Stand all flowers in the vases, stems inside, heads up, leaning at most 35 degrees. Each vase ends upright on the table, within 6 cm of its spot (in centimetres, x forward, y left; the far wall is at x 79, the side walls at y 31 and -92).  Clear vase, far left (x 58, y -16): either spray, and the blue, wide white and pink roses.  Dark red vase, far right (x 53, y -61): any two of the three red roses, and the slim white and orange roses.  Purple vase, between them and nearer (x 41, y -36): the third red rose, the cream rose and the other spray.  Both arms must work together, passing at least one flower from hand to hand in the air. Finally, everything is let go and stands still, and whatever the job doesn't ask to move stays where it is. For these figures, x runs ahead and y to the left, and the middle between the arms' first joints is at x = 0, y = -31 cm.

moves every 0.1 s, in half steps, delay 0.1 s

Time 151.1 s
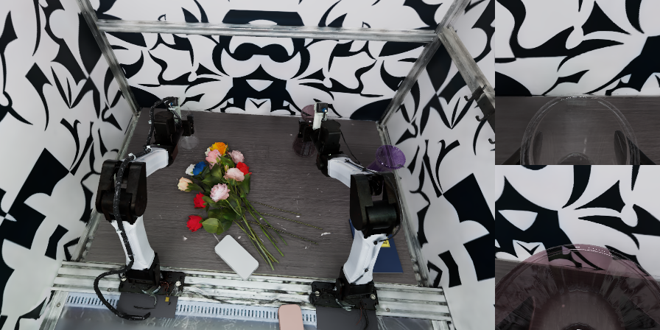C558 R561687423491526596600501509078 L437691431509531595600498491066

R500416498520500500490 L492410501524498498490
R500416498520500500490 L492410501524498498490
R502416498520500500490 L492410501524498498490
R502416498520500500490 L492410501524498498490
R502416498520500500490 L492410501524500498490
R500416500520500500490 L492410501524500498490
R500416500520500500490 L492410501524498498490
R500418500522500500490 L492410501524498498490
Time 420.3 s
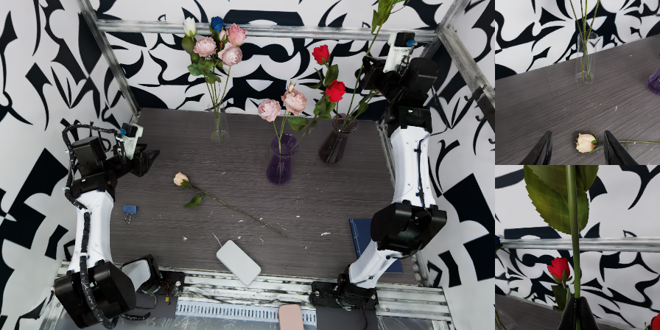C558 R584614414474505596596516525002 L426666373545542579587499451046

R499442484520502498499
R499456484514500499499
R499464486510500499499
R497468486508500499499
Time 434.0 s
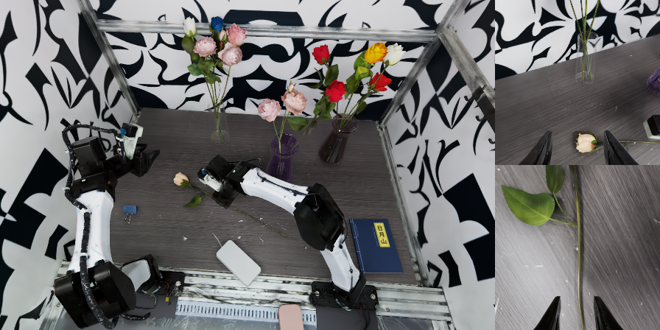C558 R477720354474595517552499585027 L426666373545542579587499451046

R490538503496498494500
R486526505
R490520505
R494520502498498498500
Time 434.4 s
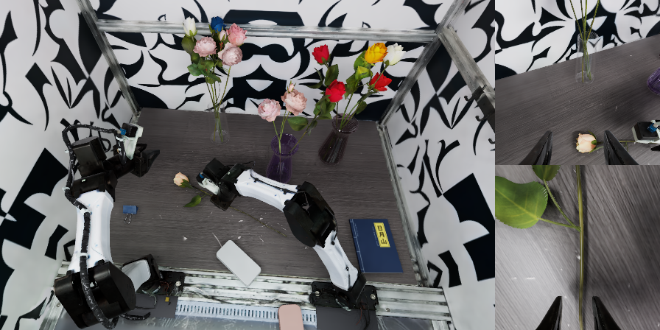C558 R476726354477596515552499585027 L426666373545542579587499451046

R494518502
R492516505
R494516502500498498500
R492514505
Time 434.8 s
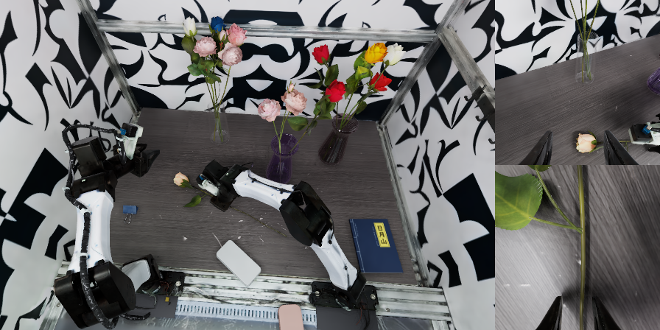C558 R476729354478597513552500585027 L426666373545542579587499451046

R493508507
R498504504
R500504504
R502504502
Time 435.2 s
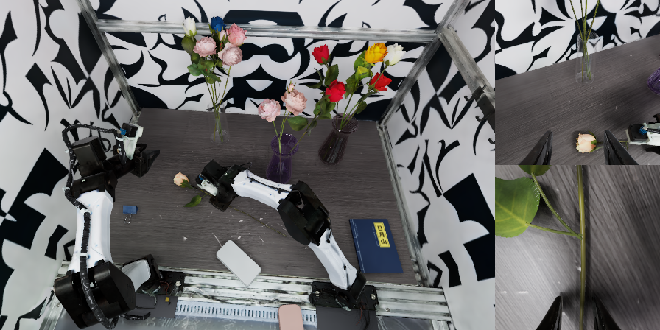C558 R475729355478597513552500586027 L426666373545542579587499451046

R500504502
R500504502
R500504502
R500504502
R502504502
R502504502
R500504502
R500504502
R500504502
R500504502
R500504502
R502504502
R500504502
R502504502
R502504502
R500504502
R502504502
R502504502
R502504502
R502504502
R502504502
R502504502
R502504502
R502504502
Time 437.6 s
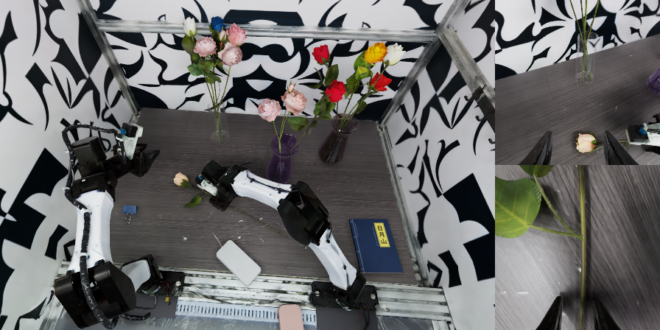C558 R475729355478597514551500586027 L426666373545542579587499451046

R502504500
R502504500
R504504500500502498474
R504504500500502498474
R504504500500502498490
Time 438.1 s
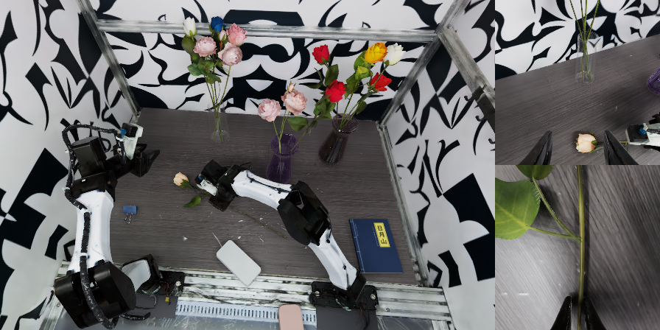C558 R474729355477596514551500586003 L426666373545542579587499451046

R506504500
R506504500
R506504500
R508488499502502500498
R508474499502502502498
R510442497505502508498
R510412497509502513498
R512374495512502519498
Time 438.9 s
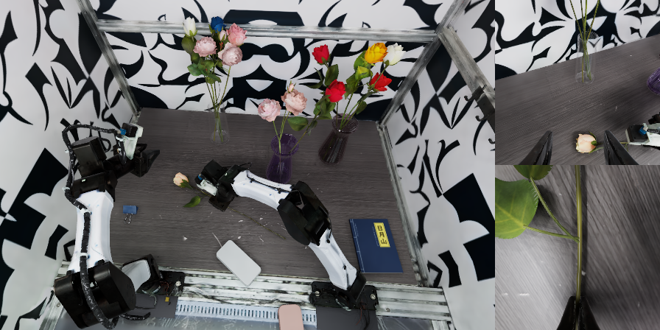C558 R475728354477596514551500586003 L426666373545542579587499451046

R506340500514500525498
R514326499518504529498
R528330494518508527498
R559348487518518525498
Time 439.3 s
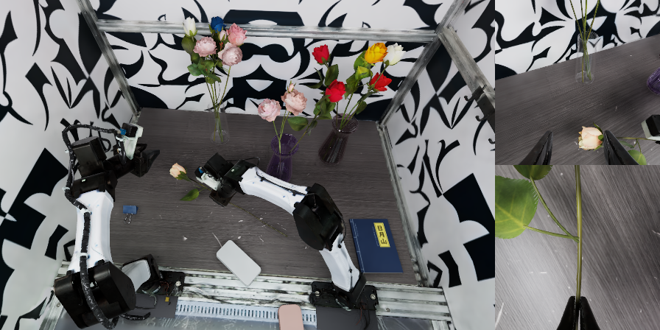C558 R476710354468592521552498586003 L426666373545542579587499451046

R579360488520528522498
R602370490524538522498
R606366498530544524498
R611364503534548527498
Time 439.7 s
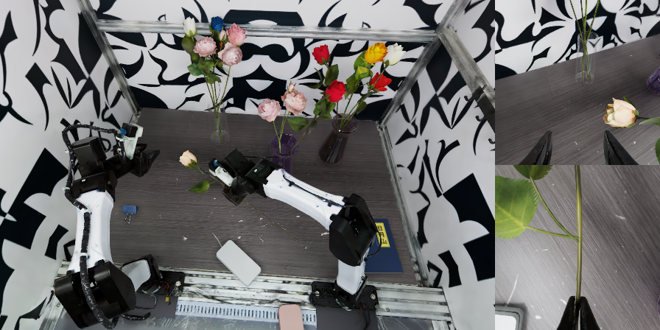C558 R490694350465588532562496578003 L426666373545542579587499451046

R611364505536548527498
R599364512536546529498
R590364517538542529498
R566360527543532533498
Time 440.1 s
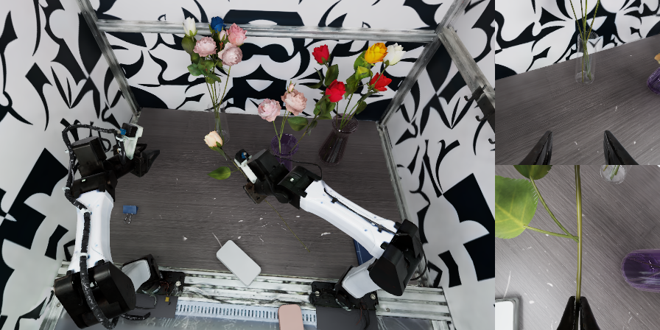C558 R506677350466578552577492563003 L426666373545542579587499451046

R553360532547526534498
R537352537551520536498
R529346540553516538498
R525338540557512540498
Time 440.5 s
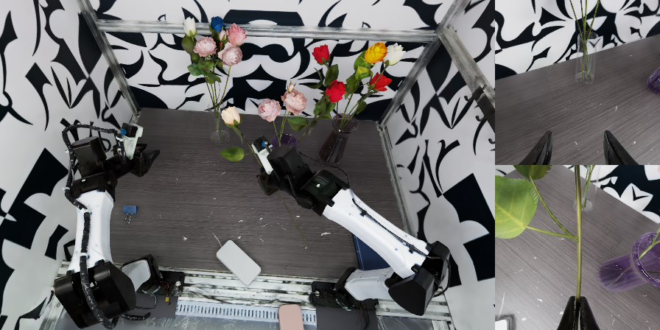C558 R512662354463563568584492554003 L426666373545542579587499451046

R525332540559512539498
R525326538561510539498
R527322536561510539498
R522354522549508532498
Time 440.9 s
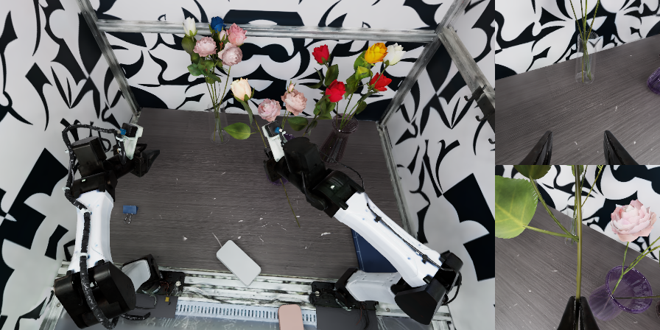C558 R515646361459542581587492548003 L426666373545542579587499451046

R524344518551506534498
R527330516555506536498
R527344510549506534498
R527328508555506536498
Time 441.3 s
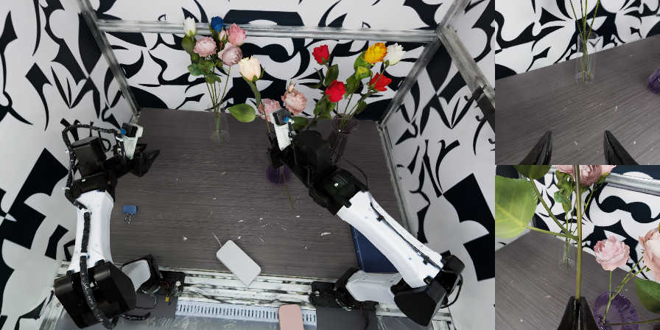C558 R517636366459526587590493544003 L426666373545542579587499451046

R522350496547502530498
R526332502553504534498
R524356496543502531498
R526338502549504534498
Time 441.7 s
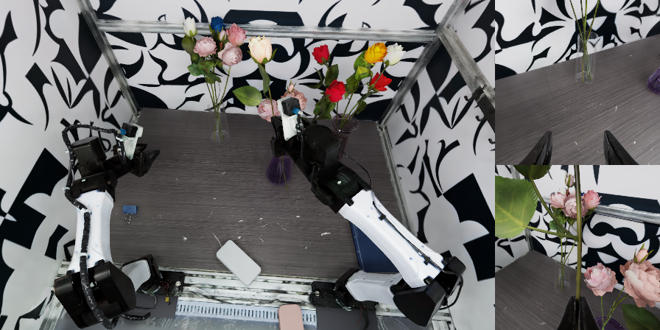C558 R518624369460510591591495541003 L426666373545542579587499451046

R527328506555504536498
R524352502549502530498
R534354501549502530498
R544352499551502530498
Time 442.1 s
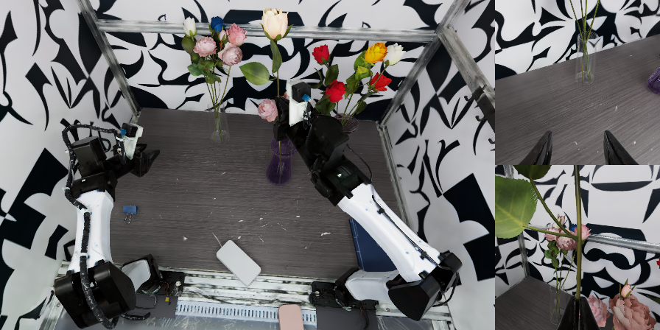C558 R520613373461493592592497538003 L426666373545542579587499451046

R552364500546502528498
R554386492540500525498
R547408482532496520498
R538420479528496518498
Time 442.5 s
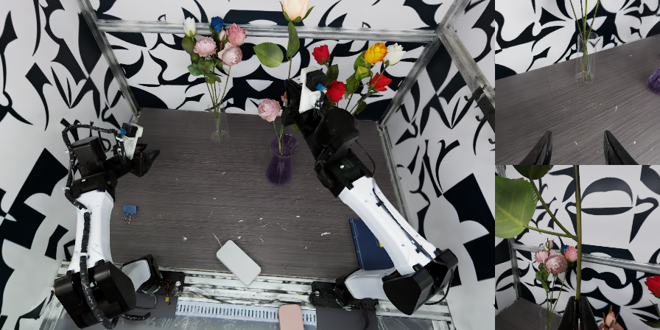C558 R526604378465480592594499535003 L426666373545542579587499451046

R526430476523494516498
R522440474521494514498
R522450476519496513498
R526458478517496511498
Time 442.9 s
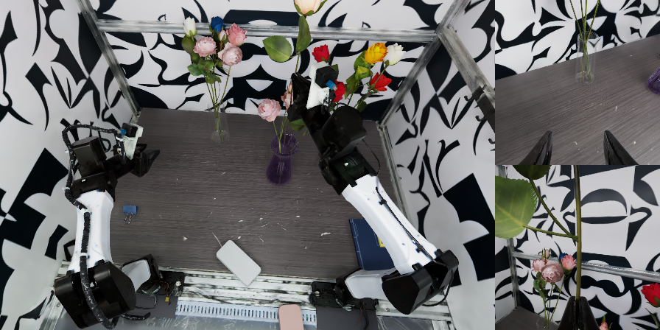C558 R529601379465475590593500536003 L426666373545542579587499451046

R526466480515498511498
R524468478513498509498
R520462474515496511498
R518456471515496511498
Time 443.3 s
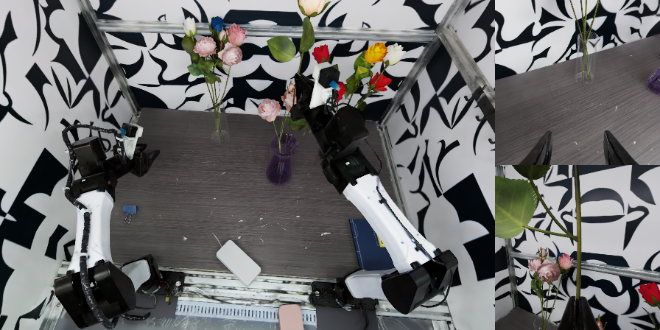C558 R531604380465476591593500536003 L426666373545542579587499451046

R516452469517496511498
R514452469515498511498
R514452469515498511498
R516452469515498509498
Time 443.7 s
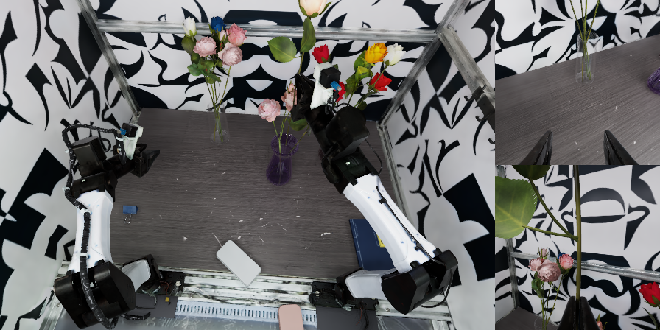C558 R531603380464476590593500537003 L426666373545542579587499451046

R516454469515498509498
R516452469515498509498
R516454469515500509498
R516452469515500509498
R516452469515500509498
R516454469515500509498
R516452469515500509498
R516452469515500509498
R516452469515500509498
R516452469515500509498
R516452469515500509498
R516454471515500509498
R514460473513498509498
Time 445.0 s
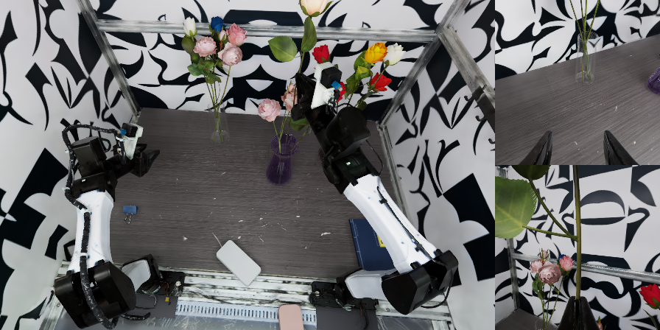C558 R531601379464472589593501537003 L426666373545542579587499451046

R509476483508498505498
R504494496
R502504502
R500506502
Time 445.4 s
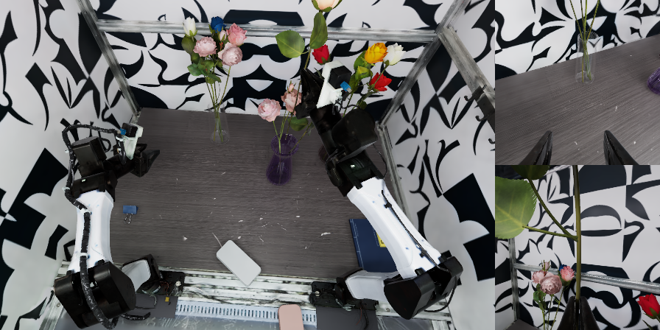C558 R533597376465468588593501537003 L426666373545542579587499451046

R500506502
R500504502
hold
hold
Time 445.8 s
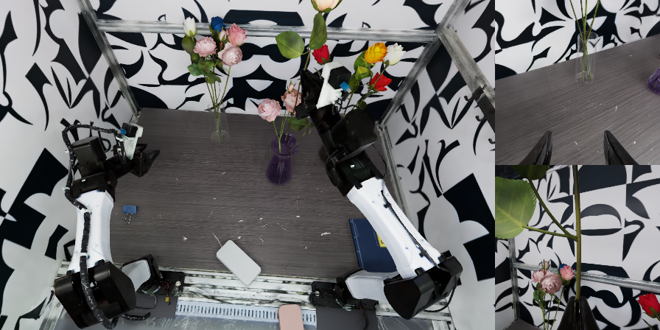C558 R533597377465468588593502537003 L426666373545542579587499451046

R500512500
R500524502500500498498
R498546502
R500556502502502496498
R500566498
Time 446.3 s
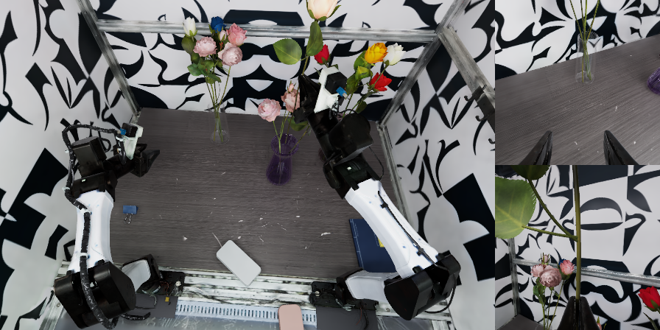C558 R532605378465471589593501537003 L426666373545542579587499451046

R502566498506502500498
R502542494508502501498
R504538494510502501498
R503538492512502501498
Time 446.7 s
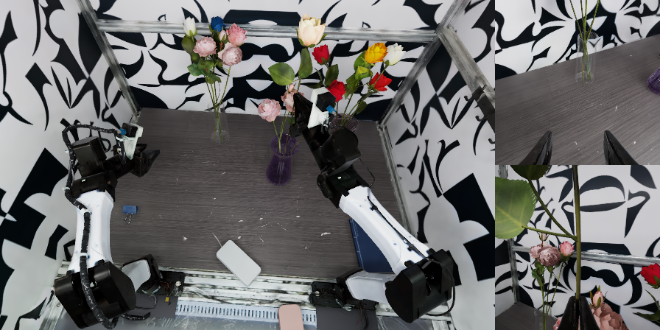C558 R532618379464473589593501537003 L426666373545542579587499451046

R504546494510502501498
R500556496508502501498
R500558498510500501498
R498560502508502499498
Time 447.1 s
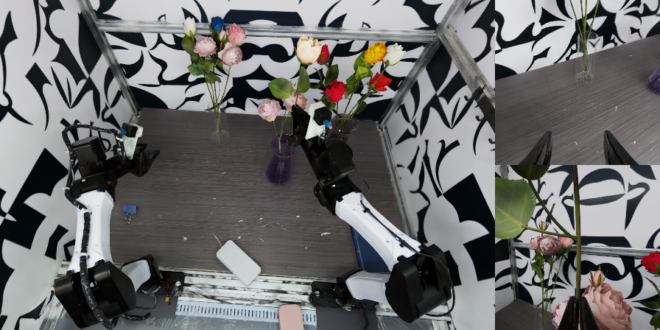C558 R532629377464471589593501538003 L426666373545542579587499451046

R493572511504502496498
R485576515501504492498
R485566513501504490498
R481568516501506486499
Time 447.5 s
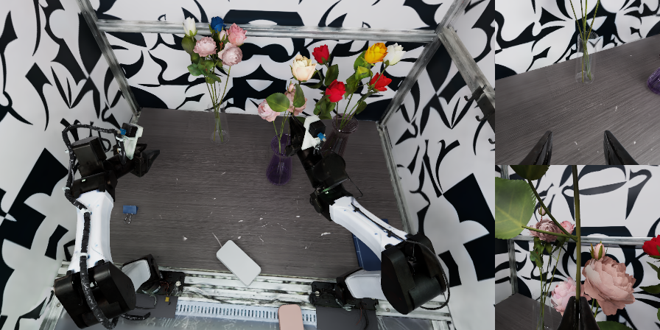C558 R532641379464473589593499537002 L426666373545542579587499451046

R475562516499506482499
R471558516499506482498
R479544514497506484499
R483542511497506486499
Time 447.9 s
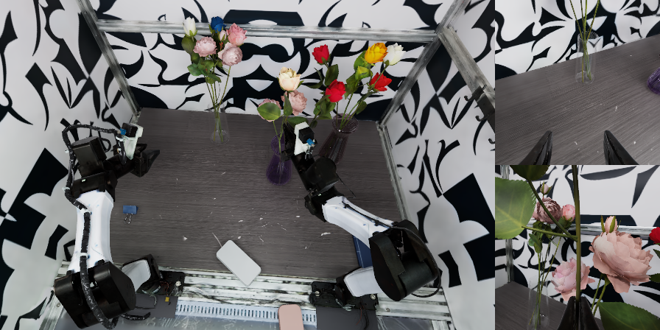C558 R528650381463477590593492536002 L426666373545542579587499451046

R487538509497506488499
R485544511497504488499
R487544511495504488499
R487540509497504490499
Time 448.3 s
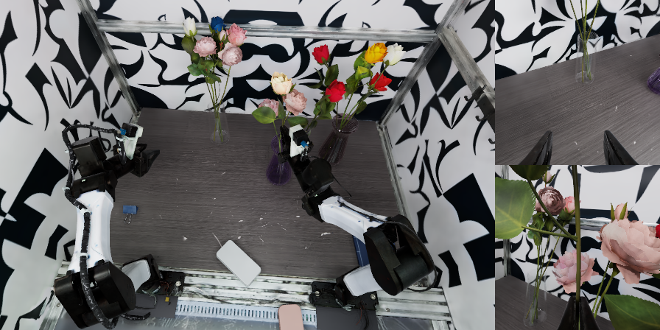C558 R527653382464479591593489535002 L426666373545542579587499451046

R489530507497504492499
R490530505498502494499
R492532505498502494499
R492534505498502494499
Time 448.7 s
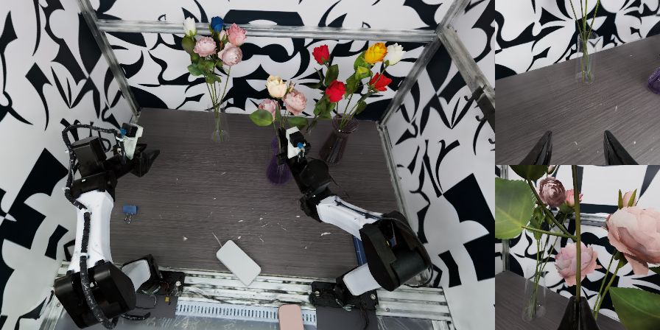C558 R526656382464480591593487534002 L426666373545542579587499451046

R493530507498502494499
R492522505
R492516503
R494516502
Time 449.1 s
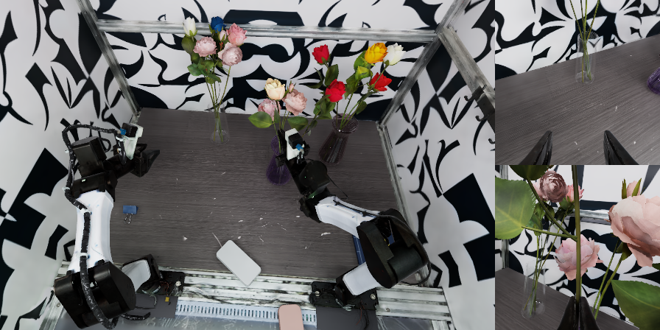C558 R526657382463480591593486534002 L426666373545542579587499451046

R494516502
R494516502
R494516504
R494516504
R494516504
R494516504
R494516504
R494516502
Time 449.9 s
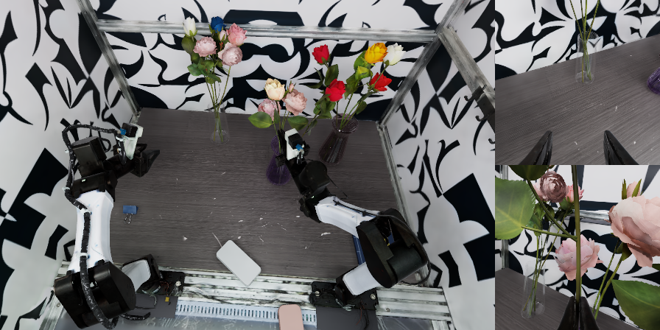C558 R526658382464481591593486534002 L426666373545542579587499451046

R494510500
R498504500
hold
hold
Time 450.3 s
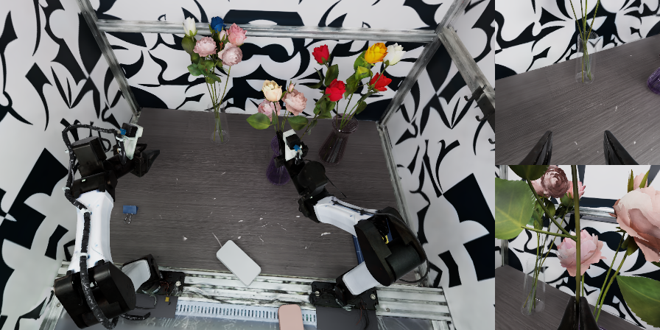C558 R525659383464482591593485534002 L426666373545542579587499451046

hold
R500502500500502500540
R500502500500502500540
R500502500500500500530
R500504500500500500506
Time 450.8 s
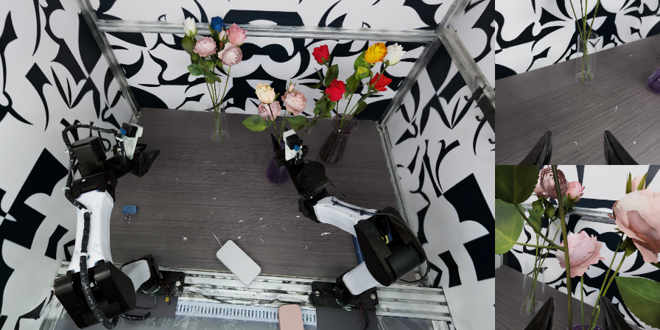C558 R525659383464481591593485533043 L426666373545542579587499451046

R500504500
R498506500
R500506502
R498508502
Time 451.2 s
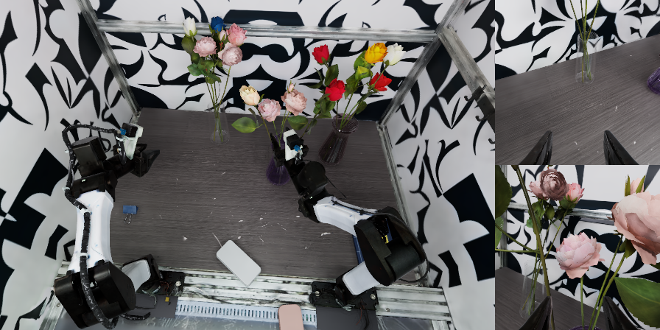C558 R525659383464480591593485533046 L426666373545542579587499451046

R506504479
R517500459
R525494436
R527472430
R523470438
